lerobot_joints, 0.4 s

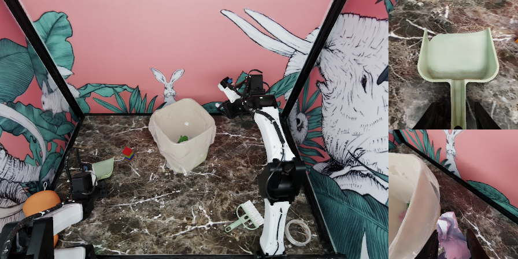R joints 4 121 126 -52 -30 -25, 537 -181 272, 55 54 -63, 67 -74 -5, 33. L joints 7 76 19 12 -6 -6, 306 354 29, 68 17 -72, 26 -97 1, 45. Camera -104 -57 912, 63 -1 -78, -1 -100 0
{"right_j1.pos": 4.2, "right_j2.pos": 120.6, "right_j3.pos": 126.4, "right_j4.pos": -52.3, "right_j5.pos": -30.4, "right_j6.pos": -24.6, "right_grip.pos": 34, "left_j1.pos": 7.5, "left_j2.pos": 76.1, "left_j3.pos": 19.1, "left_j4.pos": 12.1, "left_j5.pos": -5.9, "left_j6.pos": -5.8, "left_grip.pos": 46}

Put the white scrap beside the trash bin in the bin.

{"right_j1.pos": 11.7, "right_j2.pos": 116.5, "right_j3.pos": 131.7, "right_j4.pos": -55.4, "right_j5.pos": -25.6, "right_j6.pos": -19.1, "right_grip.pos": 27, "left_j1.pos": 7.5, "left_j2.pos": 76.2, "left_j3.pos": 19.1, "left_j4.pos": 12.1, "left_j5.pos": -6.3, "left_j6.pos": -5.7, "left_grip.pos": 47}
